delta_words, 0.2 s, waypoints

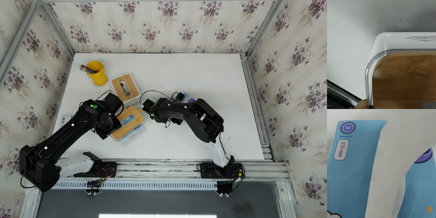R 75 922 471, 52 68 52, 72 -2 -69, 88. L -248 843 319, -3 100 6, 78 -1 63, 49. Camera 965, 0 89 46, 100 1 0

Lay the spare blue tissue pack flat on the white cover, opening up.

R left 3 down 3 tipnear 1 tipleft 1 open 1 L left 1 down 14 near 3 tipnear 1 tipleft 1 close 43
